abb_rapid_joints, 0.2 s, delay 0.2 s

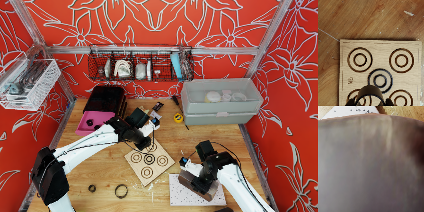R joints 18 64 45 -67 -8 -38, 157 -232 100, 2 15 -99, 82 -57 -7, 65. L joints -41 105 90 -50 4 8, 322 6 158, 26 -33 -91, -77 -64 1, 29. Camera -74 -65 877, 66 2 -75, 2 -100 -1
T_ROB_R: MoveAbsJ [18.1,63.9,44.7,-67.0,-7.7,-37.8], vmax, fine, tool0;
T_ROB_R: g_MoveTo 65.0;
T_ROB_L: MoveAbsJ [-41.0,104.6,89.8,-50.5,4.2,8.1], vmax, fine, tool0;
T_ROB_L: g_MoveTo 29.4;

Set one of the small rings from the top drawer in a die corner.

T_ROB_R: MoveAbsJ [18.4,63.9,48.4,-63.2,-6.2,-26.3], vmax, fine, tool0;
T_ROB_R: g_MoveTo 24.2;
T_ROB_L: MoveAbsJ [-47.5,110.2,88.4,-44.4,1.3,3.1], vmax, fine, tool0;
T_ROB_L: g_MoveTo 23.8;
